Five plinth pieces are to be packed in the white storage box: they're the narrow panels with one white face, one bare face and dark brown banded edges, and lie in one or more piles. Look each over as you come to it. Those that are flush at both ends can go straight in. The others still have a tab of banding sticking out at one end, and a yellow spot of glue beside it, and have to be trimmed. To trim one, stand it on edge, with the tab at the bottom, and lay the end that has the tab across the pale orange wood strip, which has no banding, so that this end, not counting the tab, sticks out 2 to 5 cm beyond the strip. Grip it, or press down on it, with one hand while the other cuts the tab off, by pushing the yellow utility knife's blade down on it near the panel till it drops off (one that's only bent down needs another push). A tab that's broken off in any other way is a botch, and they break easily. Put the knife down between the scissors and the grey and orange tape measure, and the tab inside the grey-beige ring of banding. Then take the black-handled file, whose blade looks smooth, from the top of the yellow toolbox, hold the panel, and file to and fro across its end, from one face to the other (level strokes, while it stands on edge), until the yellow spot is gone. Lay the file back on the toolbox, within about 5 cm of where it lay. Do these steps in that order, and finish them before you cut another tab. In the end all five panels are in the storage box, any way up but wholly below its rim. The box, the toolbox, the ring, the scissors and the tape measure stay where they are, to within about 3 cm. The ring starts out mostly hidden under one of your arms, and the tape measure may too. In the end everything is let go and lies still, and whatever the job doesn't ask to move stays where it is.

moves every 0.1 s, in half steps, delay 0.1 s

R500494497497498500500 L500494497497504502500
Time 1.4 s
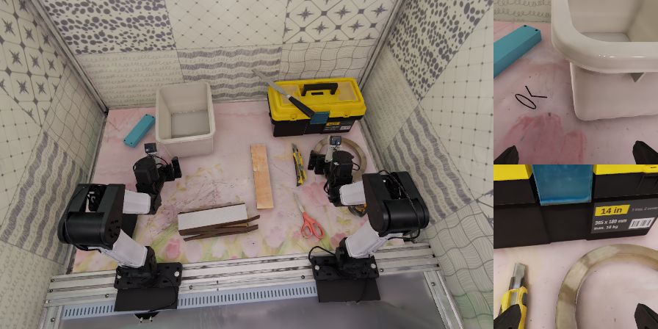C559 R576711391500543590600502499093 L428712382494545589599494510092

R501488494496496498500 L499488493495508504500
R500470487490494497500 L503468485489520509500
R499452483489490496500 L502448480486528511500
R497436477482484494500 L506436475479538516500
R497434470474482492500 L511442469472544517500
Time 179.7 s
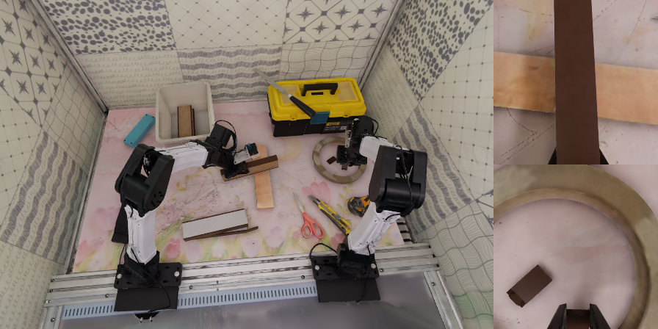C559 R600724390510593536599493489020 L504721377563577515523501403022

R494500512507496502490
R494500512507496502490
R494498512507496502490
R495498509507496502490
R496500505
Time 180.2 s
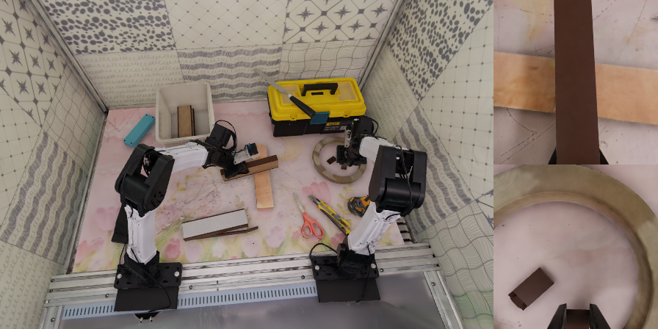C559 R599724391509592538599494490020 L504721377563577515523501403022

hold
hold
R501496502
hold
hold
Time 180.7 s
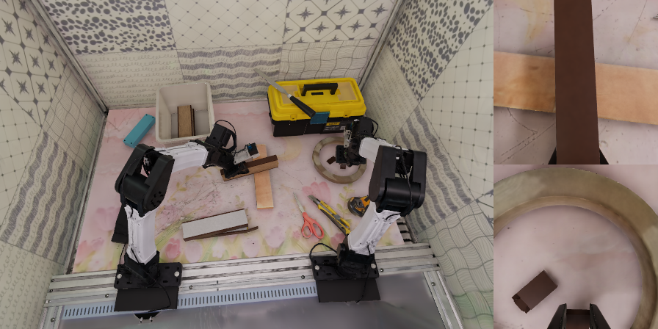C559 R599725392508591540599495491020 L504721377562577515523501403022

hold
R502498499500502500517
R502498499500502500517
R502498499500502500515
hold
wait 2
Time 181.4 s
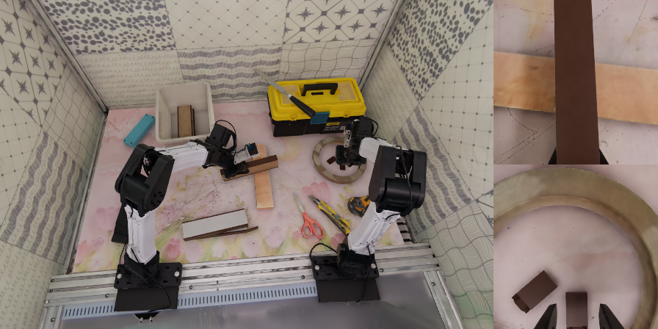C559 R599725391508591540599495491035 L504721377562577515523501403022

R502482499
R502466499
R490428503500498500500
R483388514504496499500
R458364530509488498500
R433364534508482497500
R411380532505476496500
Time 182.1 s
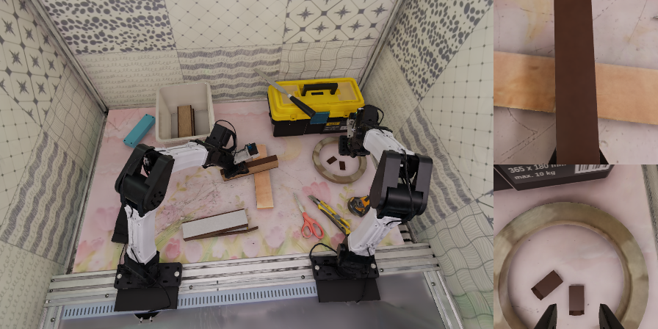C559 R595707396507589544600495495035 L504721377562577515523501403022

R405392528502476496500
R412392523502476496500
R416388525502476496500
R418398521501474494500
R420416517499472493500
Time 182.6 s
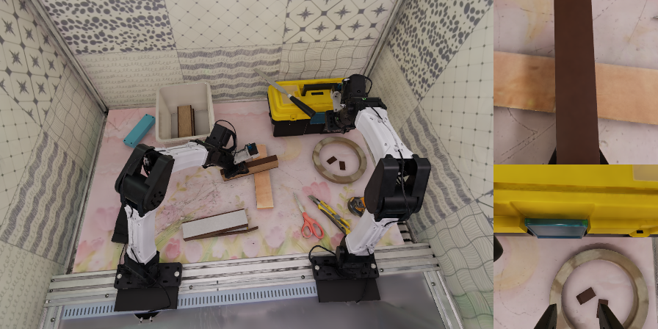C559 R577681406499585553599494512035 L504721377562577515523501403022

R424450516498470491500
R426470522498470491500
R450492517497478492500
R449504532499478493500
R446510545502476493500
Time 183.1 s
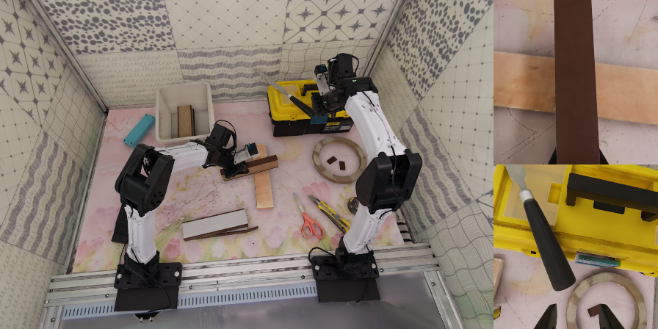C559 R565672410494584554596490527035 L504721377562577515523501403022

R447508549505478494500
R441510558508476494500
R441506564511474494500
R449500558512476496500
R449500558513474497500
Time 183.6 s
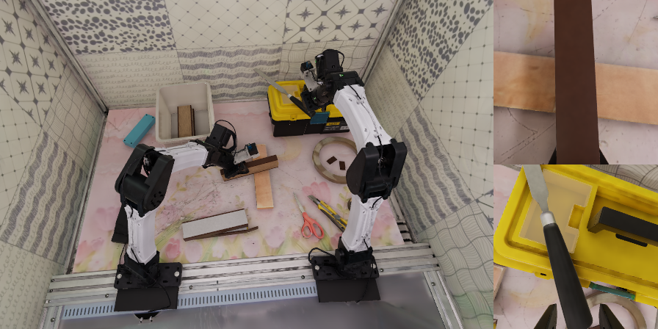C559 R556675420490583556591485538035 L504721377562577515523501403022

R453502550512472499500
R456498547512474499500
R456502542512474499500
R457502536512474499500
R459500535512476499500
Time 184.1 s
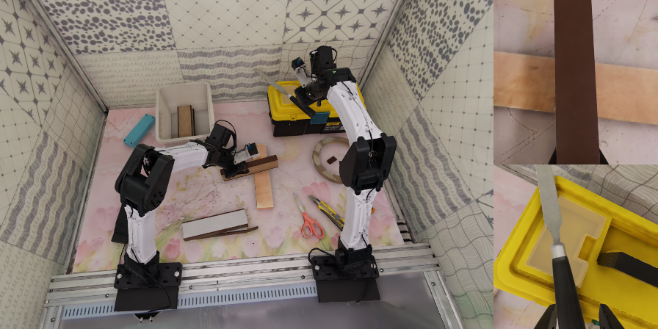C559 R552676427485581557586482548035 L504721377562577515523501403022

R463498531512478499500
R465498527512480499500
R466498524512480499500
R465498527510480500500
R465502527510480500500
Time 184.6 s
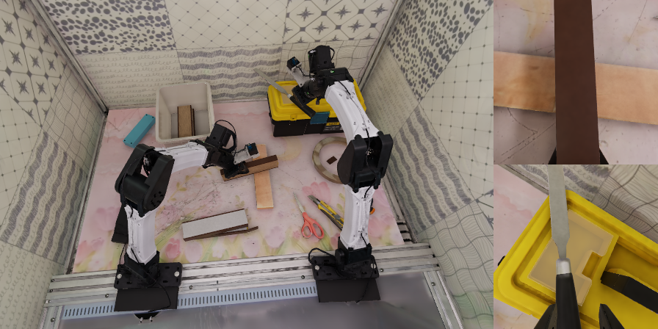C559 R550676430481579559581479555035 L504721377562577515523501403022

R467502526508482501500
R469502519508482501500
R472498517508486501500
R477498516507490502500
R480500513506492501500
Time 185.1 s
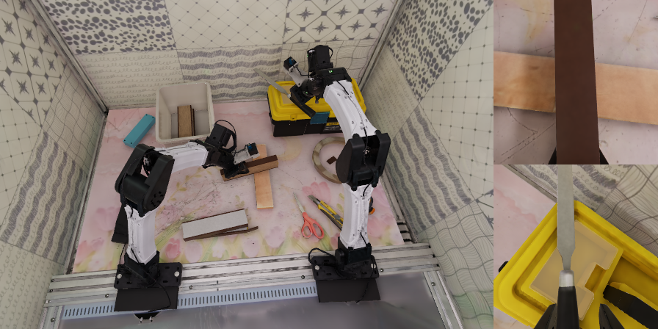C559 R548677432477577559577477559035 L504721377562577515523501403022

R480500513504494502500
R481500512504494502500
R482500509504494502500
R486500505
R491498502
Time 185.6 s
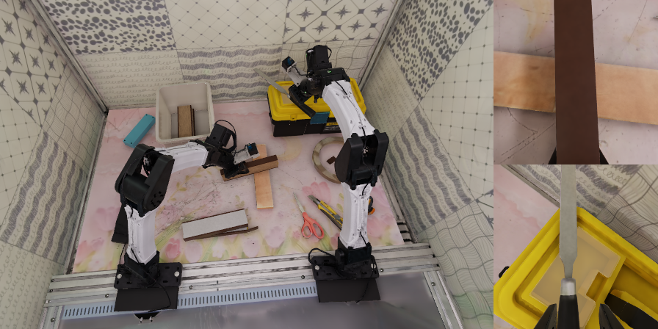C559 R546677433475576560575476561035 L504721377562577515523501403022

hold
hold
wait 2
R503508500
R503514500
R503518500
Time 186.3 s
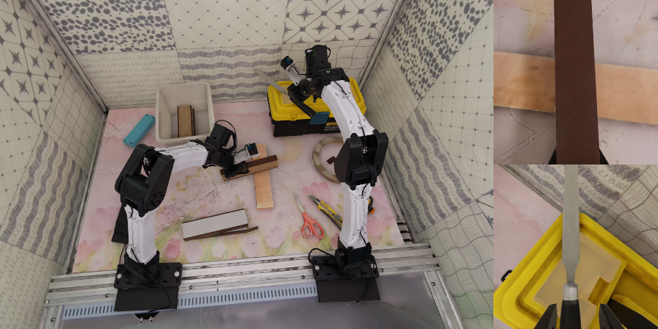C559 R545676433474575561575476561035 L504721377562577515523501403022

R503526498498500501500
R503524498
R505520496501500502500
R506508498
R506504498507500502500
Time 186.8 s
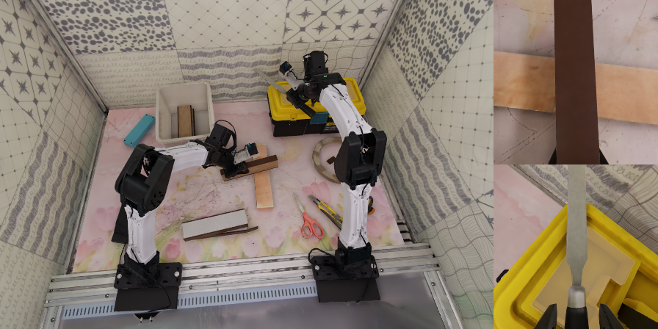C559 R545684433474577558575478562035 L504721377562577515523501403022

R509490498508500504500
R509494493507502502500
R511500489
R500500500500500500500
R500500500500500500500
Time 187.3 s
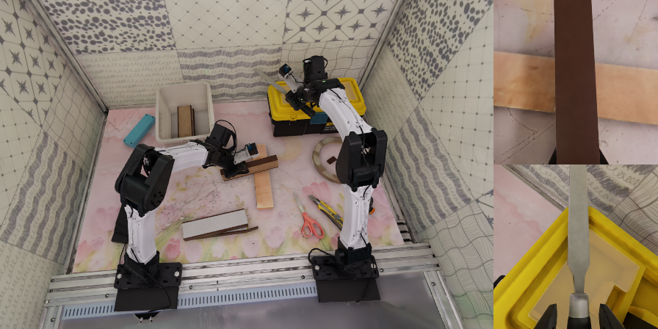C559 R544684434472573562575476562035 L504721377562577515523501403022

hold
R503502498
R502502496
R507504492
R510506490
R512508486
R515508483
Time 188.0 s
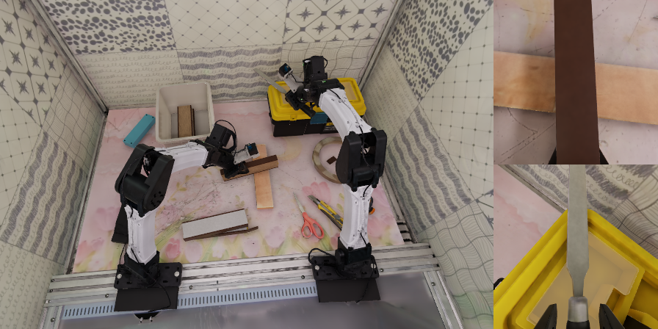C559 R544684435471572563575475562035 L504721377562577515523501403022

R515508481
R512508480493500498500
R511508479493500498500
R512508480493500498500
R512508480493502498500
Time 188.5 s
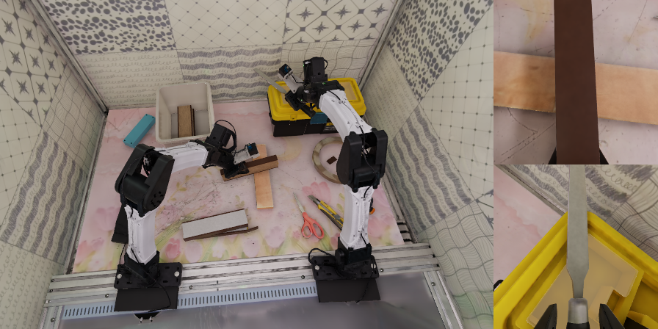C559 R544684435471571564575475562035 L504721377562577515523501403022

R512508480492502499500
R511508481492502499500
R511508484493502498500
R510508487493502498500
R508506491
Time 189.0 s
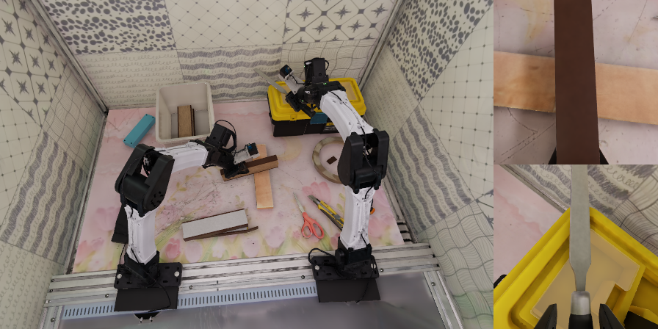C559 R544684433471572563574476562035 L504721377562577515523501403022

R505506496
R504506499
R504506499
R504506499
R503506500
R502506499
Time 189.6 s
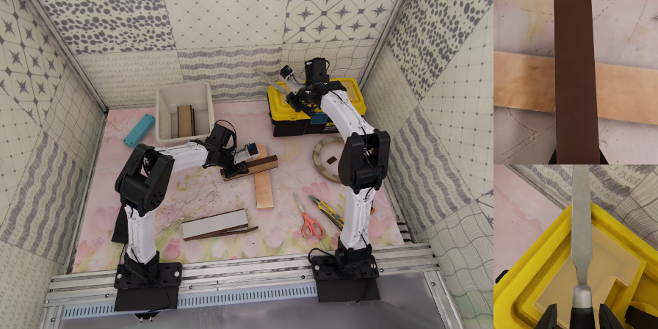C559 R545684433471573562574476562035 L504721377562577515523501403022

R500506500
R500504503
R500504503
R500504503
R500504503
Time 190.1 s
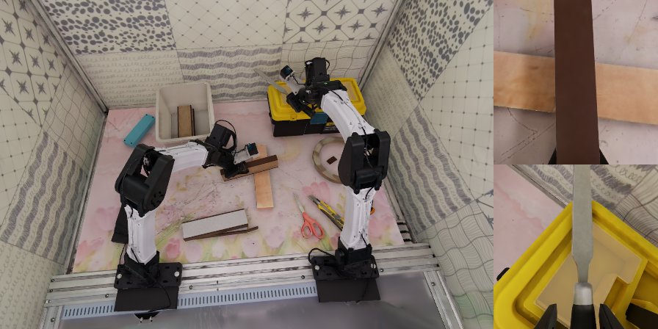C559 R545684432471573562574477562035 L504721377562577515523501403022

R500504503
R500504503
R500504503
R500504503
R500504503500500500465
R500504503500500500465
R498500504503500500483
R498500504503498500483
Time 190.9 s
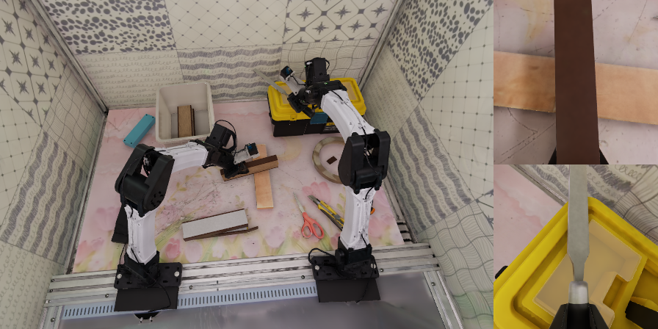C559 R545685432472574561575476562018 L504721377562577515523501403022

R498500504501498502483
R498496504
R500490503
R500476500501500504490
R502462499
R504446489501500507490
R505432481502500509490
R513420465507500512490
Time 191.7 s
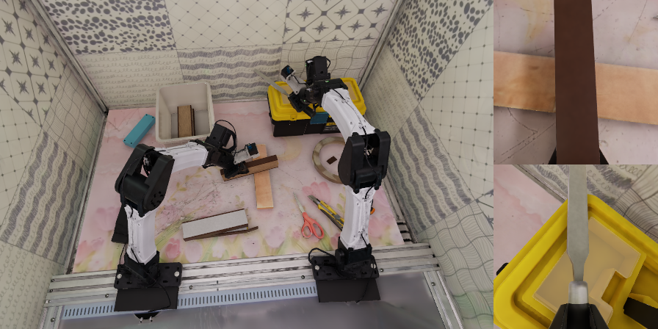C559 R546684431472576559575478563018 L504721377562577515523501403022

R521408448511500514490
R534404430517500515490
R542398424522500516490
R533400439527498515490
R532402450531496514490
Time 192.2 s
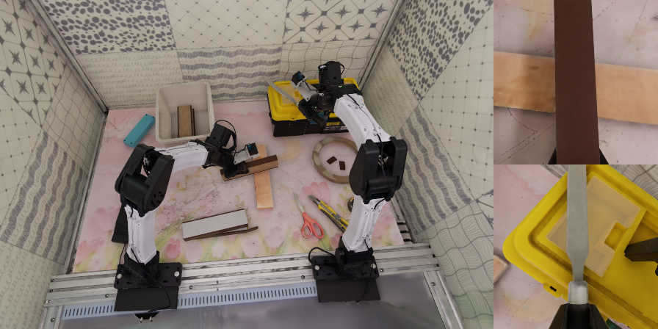C559 R556682417472578556578484561018 L504721377562577515523501403022

R530410454533494513490
R535418447531492511490
R521416468533492510490
R518414468535490509490
R519418462535490509490
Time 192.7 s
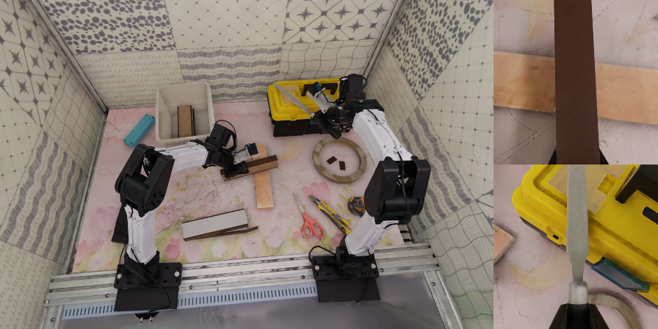C559 R565681405470576558579485560018 L504721377562577515523501403022

R529428447529490508490
R522424463531492507490
R510430461527490509490
R502446448524490512490
R504456431522490516490
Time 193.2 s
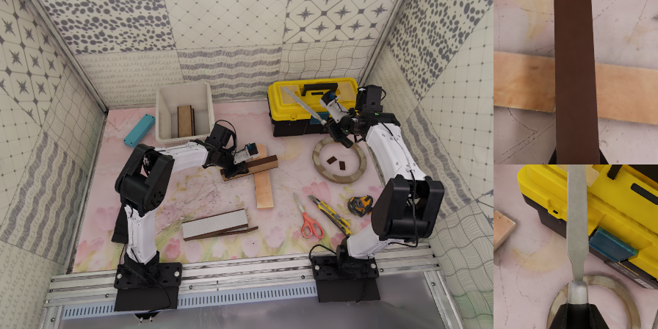C559 R571681394468574559579487560018 L504721377562577515523501403022

R503448452523492513490
R488450456522492518490
R473464452517492522490
R467482432511494527490
R474470454516496523490
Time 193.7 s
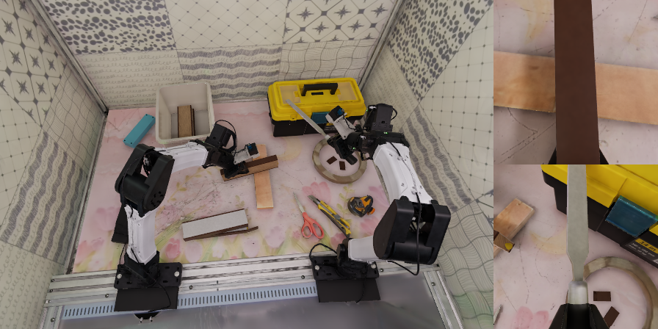C559 R573685380462573557580495560018 L504721377562577515523501403022

R470468458514500527490
R464474457512500531490
R461484447509502534490
R455488446506504541490
R453490450506506543490
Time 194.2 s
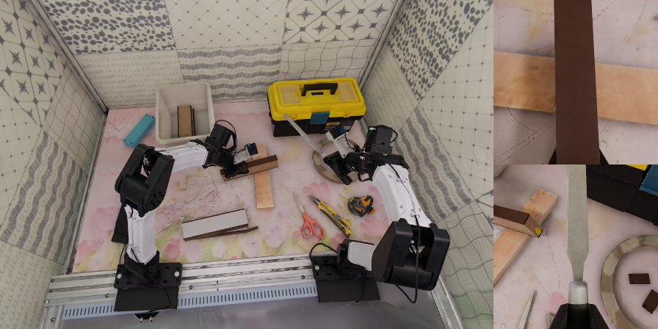C559 R569692367454571553582511556018 L504721377562577515523501403022

R458480469510506538490
R456482476506508541490
R454484483504510545490
R447492481501510550490
R444496480497512551490
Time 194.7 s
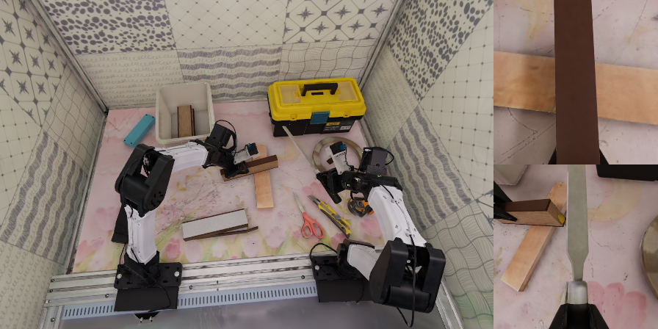C559 R563701356444566551582536545018 L504721377562577515523501403022

R442490484497510551490
R443486489497508551490
R445484497495508552490
R445484505495506552490
R446480522493506553490
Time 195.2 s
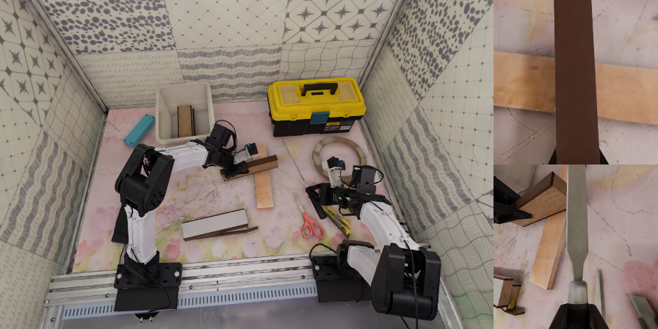C559 R554710349433558546573563527018 L504721377562577515523501403022

R450476534495506552490
R460462539504504540490
R465454543510502538490
R466448544513502536490
R468456540511500534490
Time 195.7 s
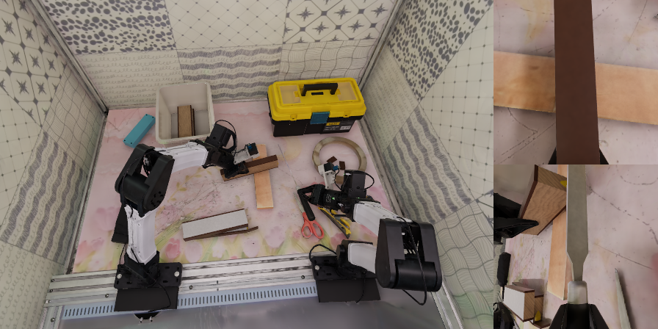C559 R549715352425550544559580510018 L504721377562577515523501403022

R472454532512498529490
R475450532514498527490
R475450532515498529490
R474456528512498529490
R476456524512496526490
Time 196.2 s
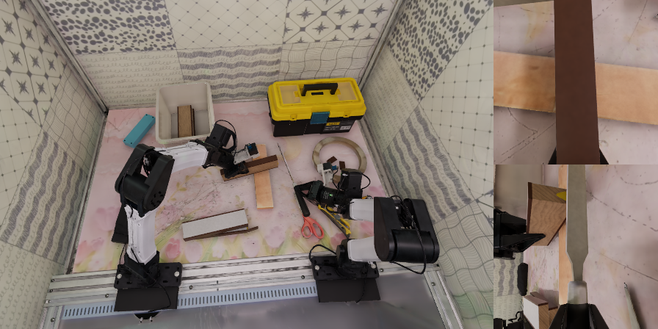C559 R547717355421543544548588499018 L504721377562577515523501403022

R478448524517496522490
R478446524519496521490
R481450518519494518490
R483452514521492514490
R484452512521490511490
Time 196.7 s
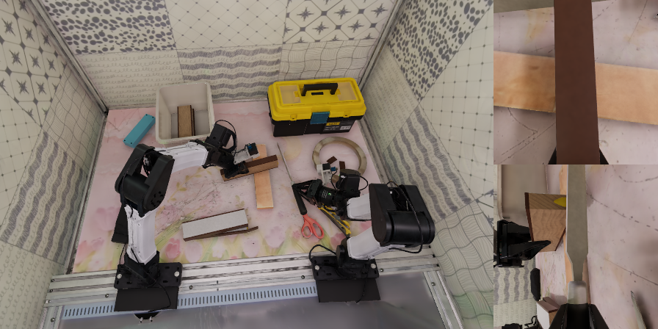C559 R546717357420538546541591495018 L504721377562577515523501403022

R486452511522490508490
R485456509521490507490
R487460510519492505490
R493466511518494504490
R497476510514498502490
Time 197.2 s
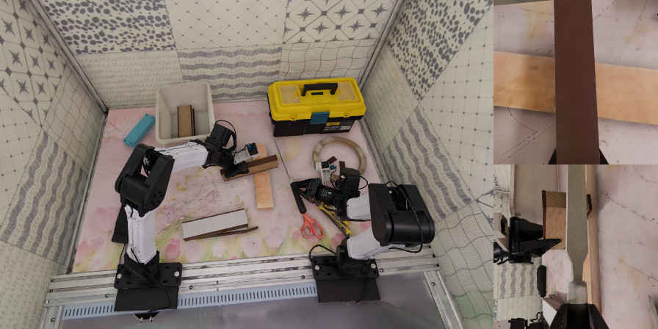C559 R544713357417532545537593503018 L504721377562577515523501403022

R499486508507500499490
R501494507
R501498504
R501504502
R502506499
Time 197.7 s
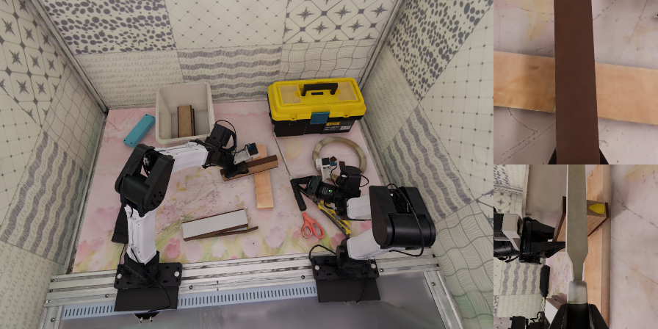C559 R544710358416530546537593507018 L504721377562577515523501403022

R502506499
R502506499
R502506499
R503506500
R503504500
hold
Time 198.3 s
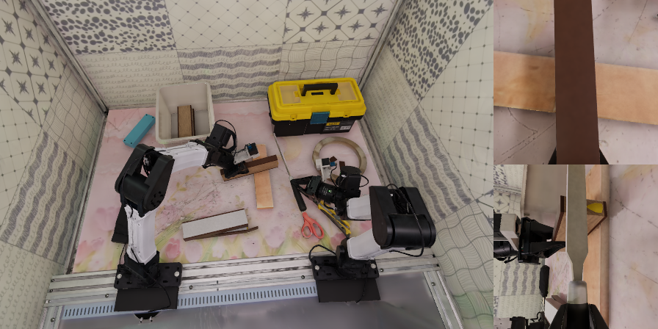C559 R544711358416531545537593506018 L504721377562577515523501403022

hold
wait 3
R498510507502498496490
R496522511504498492490
R494532518505498486490
R491538517506496482490
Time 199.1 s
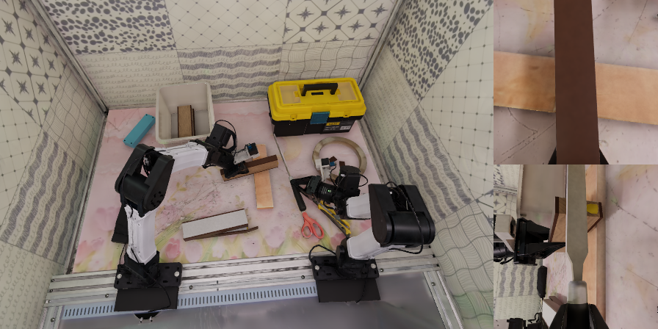C559 R543714359417534545540592504018 L504721377562577515523501403022

R492530519511496481490
R496526518512498483490
R488520507509498488490
R479516499507498492490
R475510497505498496490
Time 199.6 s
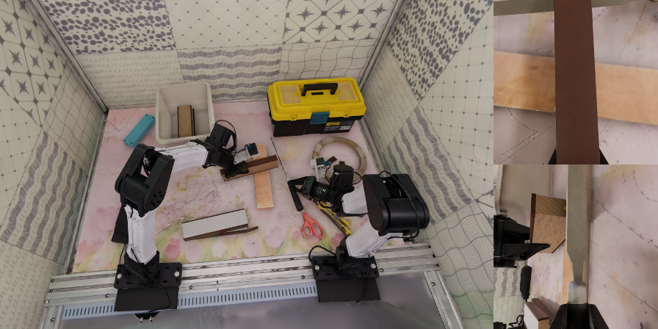C559 R541718361419539544547588509018 L504721377562577515523501403022

R479508496
R482508509
R479508522500500503490
R476506534
R476504541
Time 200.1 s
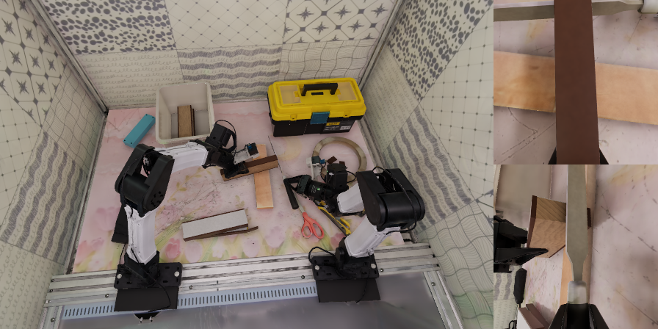C559 R538719365421540546549586510018 L504721377562577515523501403022

R489500511
R501500482
R508502455
R510502441
R498500471498496507490
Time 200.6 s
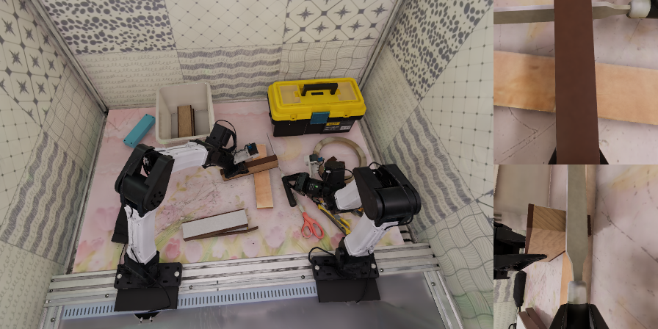C559 R538719363421540546549586509018 L504721377562577515523501403022

R489500506497494512490
R482498532497494512490
R479494544499494511490
R490488513502494509490
R502490480501496507490
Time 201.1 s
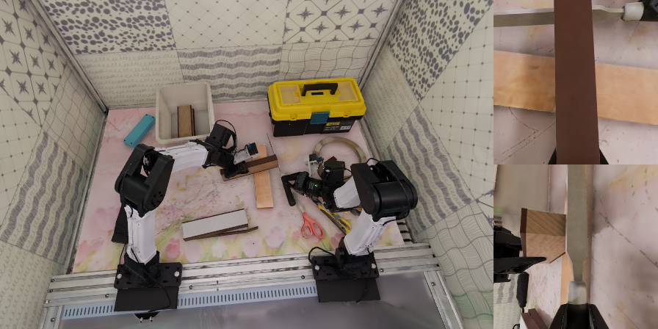C559 R537719368420538546547588509018 L504721377562577515523501403022

R509500450499496506490
R510498439499496506490
R500494474505494496490
R487492510509492488490
R483492536509492488490
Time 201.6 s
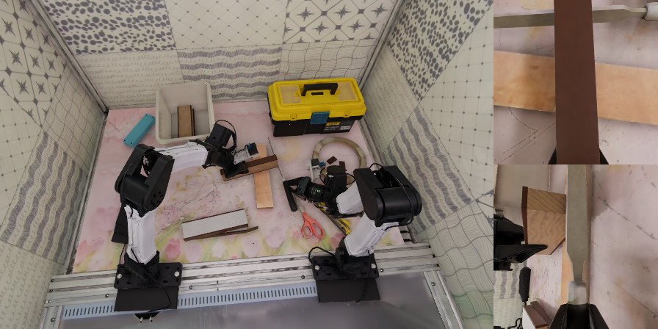C559 R538719363419539545547588509018 L504721377562577515523501403022

R482500545505494491490
R495506509501496494490
R508516474496498495490
R512520447492498496490
R515514438493498498490
